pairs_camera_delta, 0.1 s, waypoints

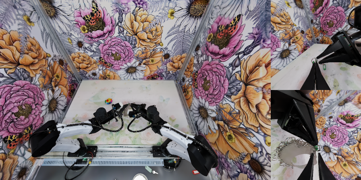R -22 112 762, -76 -42 50, 30 -90 -31, 12. L -65 112 745, 80 -46 37, 58 76 -31, 2. Camera 875, 0 -65 -76

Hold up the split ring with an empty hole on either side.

R: rotation rx=+0.3 ry=-0.4 rz=-0.2 grip=+1 | L: position x=-1 y=+0 z=+0 rotation rx=-0.3 ry=+0.2 rz=+0.1 grip=-2
